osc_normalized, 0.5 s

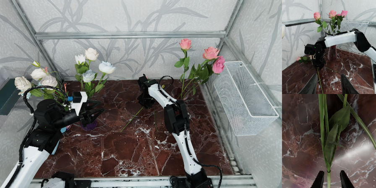R 463 -76 34, 9 15 -98, -62 -76 -17, 28. L 252 120 351, 48 -87 -9, -88 -48 1, 41. Camera -114 -51 882, 63 -1 -78, -2 -100 0

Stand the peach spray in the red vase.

[0.006, -0.007, -0.049, 0.000, 0.002, -0.001, 1.00, 0.000, 0.000, 0.000, 0.000, 0.000, 0.000, 0.11]
